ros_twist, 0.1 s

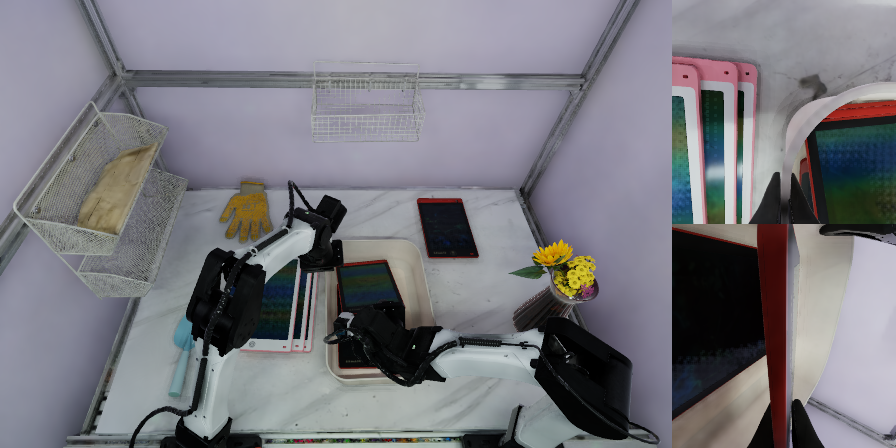R 283 -57 101, 85 -1 -53, 53 7 84, 7. L 412 76 69, 23 -13 -96, 2 -99 14, 4. Camera -126 65 895, 63 -1 -77, -1 -100 1

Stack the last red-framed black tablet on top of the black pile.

right_twist: {linear: {x: -0.012, y: -0.003, z: -0.017}, angular: {x: -0.04, y: 0.01, z: 0.05}}
right_gripper: {position: 0.000}
left_twist: {linear: {x: 0.000, y: 0.000, z: 0.000}, angular: {x: 0.00, y: 0.00, z: 0.00}}
left_gripper: {position: 0.000}
